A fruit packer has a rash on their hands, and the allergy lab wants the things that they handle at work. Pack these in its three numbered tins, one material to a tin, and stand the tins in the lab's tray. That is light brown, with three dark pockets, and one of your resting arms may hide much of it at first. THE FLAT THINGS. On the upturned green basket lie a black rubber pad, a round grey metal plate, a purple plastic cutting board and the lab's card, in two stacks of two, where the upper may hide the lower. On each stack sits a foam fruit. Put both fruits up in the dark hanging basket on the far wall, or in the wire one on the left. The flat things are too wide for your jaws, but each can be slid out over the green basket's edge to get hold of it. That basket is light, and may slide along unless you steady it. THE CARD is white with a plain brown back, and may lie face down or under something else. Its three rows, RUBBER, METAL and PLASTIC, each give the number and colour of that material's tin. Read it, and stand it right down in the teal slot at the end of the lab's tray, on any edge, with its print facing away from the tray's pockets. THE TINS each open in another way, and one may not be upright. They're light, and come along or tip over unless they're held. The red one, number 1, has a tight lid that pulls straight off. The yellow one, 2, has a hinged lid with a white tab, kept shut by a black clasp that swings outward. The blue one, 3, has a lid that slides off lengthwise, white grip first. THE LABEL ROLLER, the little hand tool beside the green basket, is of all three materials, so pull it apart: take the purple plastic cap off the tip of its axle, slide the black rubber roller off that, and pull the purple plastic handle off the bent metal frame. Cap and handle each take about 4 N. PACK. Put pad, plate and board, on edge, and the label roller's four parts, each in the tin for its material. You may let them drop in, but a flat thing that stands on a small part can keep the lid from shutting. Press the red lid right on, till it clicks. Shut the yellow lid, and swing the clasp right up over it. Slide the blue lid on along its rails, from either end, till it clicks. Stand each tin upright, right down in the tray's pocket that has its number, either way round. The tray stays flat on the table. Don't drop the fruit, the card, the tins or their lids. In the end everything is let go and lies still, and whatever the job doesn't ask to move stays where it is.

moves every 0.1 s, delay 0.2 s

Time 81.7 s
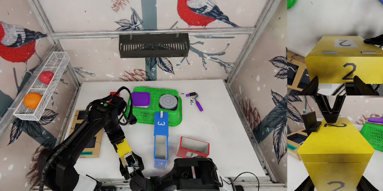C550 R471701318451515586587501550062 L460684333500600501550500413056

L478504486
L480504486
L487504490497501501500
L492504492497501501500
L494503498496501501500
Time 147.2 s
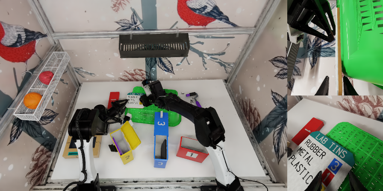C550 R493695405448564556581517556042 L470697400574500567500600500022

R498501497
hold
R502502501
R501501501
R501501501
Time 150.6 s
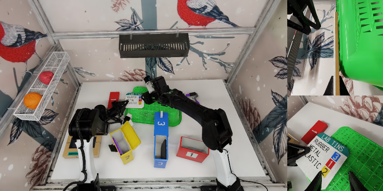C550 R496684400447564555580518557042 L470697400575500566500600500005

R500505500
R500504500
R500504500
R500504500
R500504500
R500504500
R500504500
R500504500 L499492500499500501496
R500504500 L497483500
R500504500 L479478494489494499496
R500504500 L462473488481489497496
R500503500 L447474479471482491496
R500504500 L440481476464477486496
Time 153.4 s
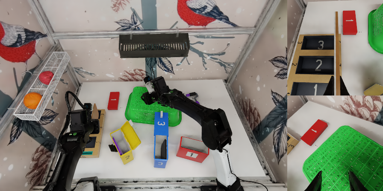C550 R496684400447565554580518557042 L426685355490573567599503511004

L476502445490431493496
L476504447493434499496
L477502450495436504496
L479499456498446508496
L481496462500455510496
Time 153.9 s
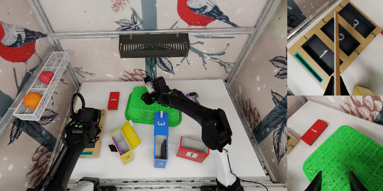C550 R496685400447565554580518557042 L422688340461585535564498577004

L483494469502465510496
L486493474502473510496
L488493479501479510496
L489493481500482510496
L490495482499485509496
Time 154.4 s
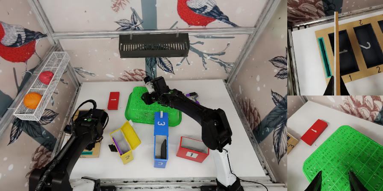C550 R496685400447565554580518557042 L419691331445582512522500598005

L490495483499487509496
L491495484498489508496
L491496484497491508496
L492498484496493508496
L493499484495494508496
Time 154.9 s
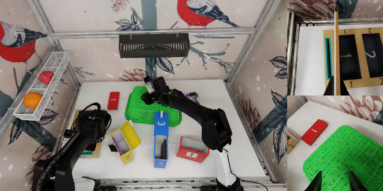C550 R496685400447565554580518557042 L417693329439579505503496600005

L493498484494496507496
L492497484493497506496
L493497483493498504496
L493497483492499504496
L493496483492500504496
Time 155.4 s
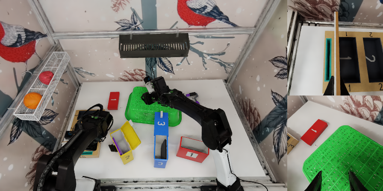C550 R496685400447565554580518557042 L417693329436577504499494600005

L493496483492500504496
L494496485492500504496
L495496488494500503496
L496496492496500502496
L498497496
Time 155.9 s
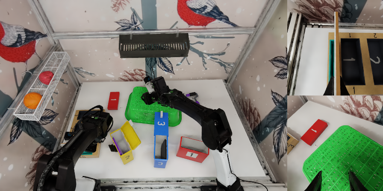C550 R496685400447565554580518557042 L416693326435576500498499600005

L499498499
hold
hold
hold
hold
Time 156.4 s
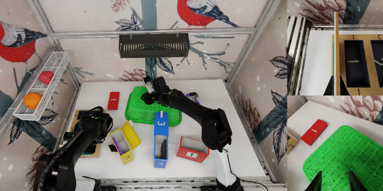C550 R496684400447565554580518557042 L416693325433575498498501600005

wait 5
L501501502
L501502502
L501504502
L500505501
L500506501
L500507500
L500509499
L500509498
L500510497
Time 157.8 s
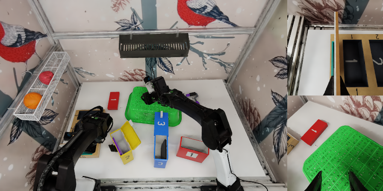C550 R496684400447565554580518557042 L416693326434575499498500600005

L500511498
L500512497
L500513498
L500511498
L500508499
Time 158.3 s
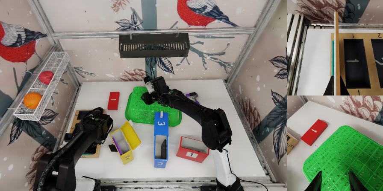C550 R496684400447565554580518557042 L416696325434575499498500600005

L500506499
L500506498
L500506498
L500506498
L500504499
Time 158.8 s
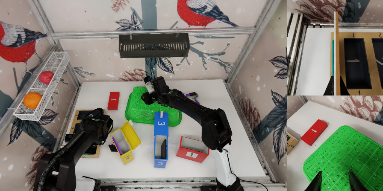C550 R496684400447565554580518557042 L416696325434575499498499600005

L500502499
hold
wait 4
R510497500498502501500 L501505500500500501496
R520493500496504501500 L501510500500500502496
R544494499494507502500 L501514500500500503496
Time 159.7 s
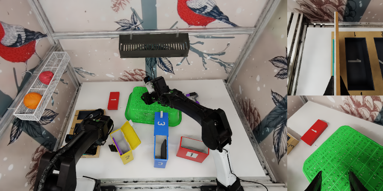C550 R496684400447565554580518557042 L416698325434575498498501600005

R564493496492509502500 L501514500500500504496
R580493492491510502500 L501509500
R583490492493510502500 L500504499
R581496490494508501507 L499501499501499501525
R578505486494507500507 L499501499501499500525
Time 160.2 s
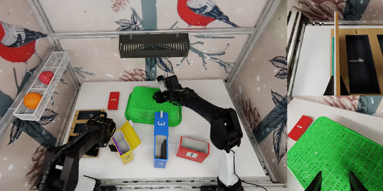C550 R518686402453570554586522546042 L416702325431573499499501600005

R576514485494505497507 L499500499501499500518
R576518484495505495500
R574521485497504493505 L502487501501499498500
R573523484499504492500 L503475501501500496500
R570527485502503490500 L505466501501500494500
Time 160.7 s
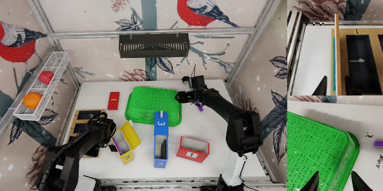C550 R557693401465576555593523528052 L416702324431572498499501600028

R567529488505502488500 L506462500501500492500
R557528493508500487500 L504475495497500494500
R549526498511500486500 L502487492495500496500
R532520504511499488500 L502496492495500497500
R520517508510498490500 L502497495496500497500
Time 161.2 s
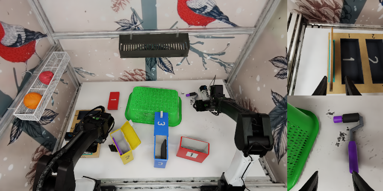C550 R582706396477580555597513521053 L417692326434575502498496600028

R509510508507498493500 L502497497497501497500
R504510503504499495500 L502497497498501497500
R503509497501500497500 L502497499
R502509495 L501497500
R501509494 L500498500
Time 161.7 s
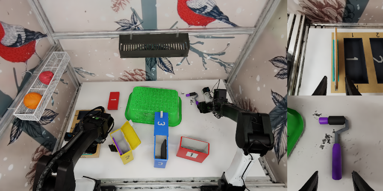C550 R589709399484575564597501523053 L418692325435576499499500600028

R501510493 L500499500
R500509493
R500506496
R500502499
hold
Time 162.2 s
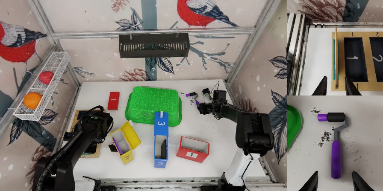C550 R589712397485576563597500523053 L418691324436577499499500600028

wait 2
R499504503
R498508506
R497511509
R497510513
R497507516
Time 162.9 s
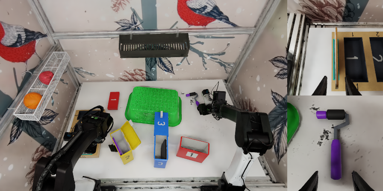C550 R589714398485577562597500523053 L418691324436577499499500600028

R497503520503500500500
R497500521504500500500
R496498520504500500500
R495497514503500501500
R495497509
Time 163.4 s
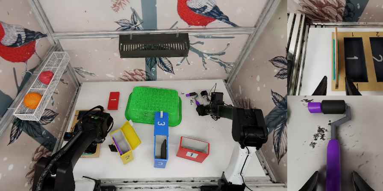C550 R590720402486578562597500522054 L418691324436577499499500600028

R495497506
R495497505
R495497505
R496497504
R498497502
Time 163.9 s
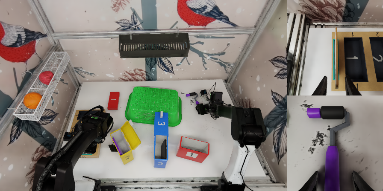C550 R589720404486577563597500523054 L418691324436577499499500600028

R499498501
hold
hold
hold
R500499500500499500460 L504489502500504500500
